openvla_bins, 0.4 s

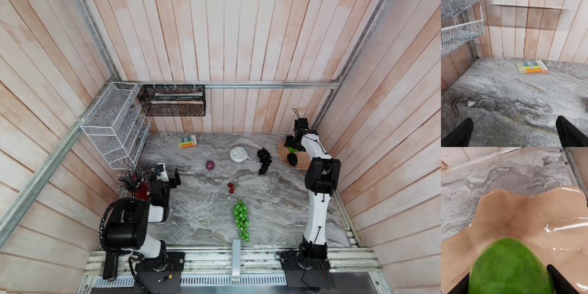R 438 -5 1077, 19 22 96, 93 26 -25, 71. L -274 126 925, -10 -62 78, 99 -11 4, 94. Camera 909, -1 -64 -77

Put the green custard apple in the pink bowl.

128 135 139 127 130 132 178 128 128 128 128 128 128 255
